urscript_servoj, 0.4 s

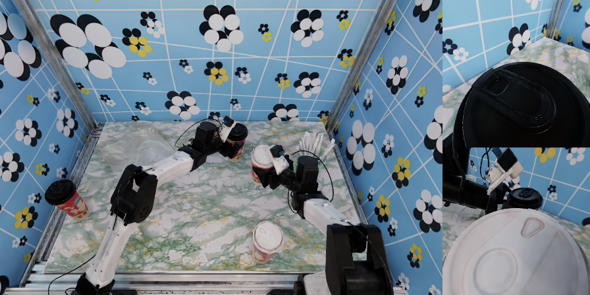R joints 0 82 38 24 -35 -15, 399 -207 171, 76 58 -30, 61 -79 4, 78. L joints -34 140 112 6 12 5, 557 -103 128, 64 -67 -37, -72 -69 0, 90. Camera -119 -56 885, 64 0 -77, 0 -100 0
servoj([0.0066, 1.4378, 0.6591, 0.4137, -0.6157, -0.2595]) # right
rq_move(36) # right
servoj([-0.5895, 2.4449, 1.9615, 0.1065, 0.2025, 0.0829]) # left
rq_move(3) # left

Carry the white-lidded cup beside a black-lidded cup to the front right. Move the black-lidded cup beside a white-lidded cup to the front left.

servoj([-0.4441, 1.0726, 0.4311, 0.1859, -0.8096, -0.4461]) # right
rq_move(45) # right
servoj([-0.5949, 2.4480, 1.9706, 0.0851, 0.2046, 0.0835]) # left
rq_move(0) # left
